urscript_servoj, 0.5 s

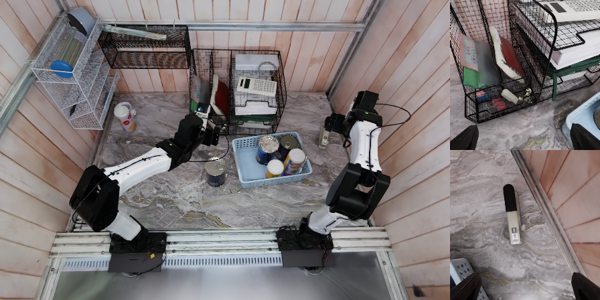R joints -24 89 79 -46 1 0, 363 -470 198, 50 -25 -83, -43 -90 1, 86. L joints -39 87 58 2 -14 -8, 383 49 210, 83 -35 -43, -38 -92 0, 86. Camera -189 0 948, 53 -2 -85, -2 -100 1
servoj([-0.4184, 1.5492, 1.3774, -0.8046, 0.0248, 0.0037]) # right
rq_move(3) # right
servoj([-0.6761, 1.5100, 1.0112, 0.0310, -0.2507, -0.1383]) # left
rq_move(2) # left

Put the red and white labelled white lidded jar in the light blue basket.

rq_move(0) # right
servoj([-0.5319, 1.4594, 0.9456, -0.0128, -0.3154, -0.1770]) # left
rq_move(0) # left
